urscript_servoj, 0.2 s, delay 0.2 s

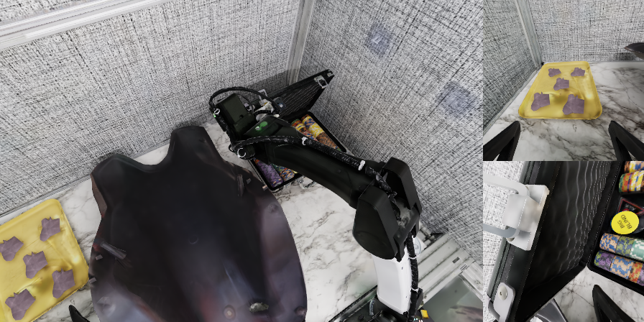R joints 16 122 105 -33 34 85, 556 -252 188, 67 -41 -62, -74 -27 -62, 61. L joints 1 90 8 73 -14 5, 346 343 121, 96 24 -17, 22 -97 -11, 91. Camera 152 -2 752, 46 -27 -85, -51 -86 -1
servoj([0.2762, 2.1251, 1.8367, -0.5679, 0.5897, 1.4894]) # right
rq_move(85) # right
servoj([0.0091, 1.5767, 0.1413, 1.2763, -0.2518, 0.0868]) # left
rq_move(0) # left

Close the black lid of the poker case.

servoj([0.1813, 1.7609, 1.3179, -0.3028, 0.2655, 1.6637]) # right
rq_move(98) # right
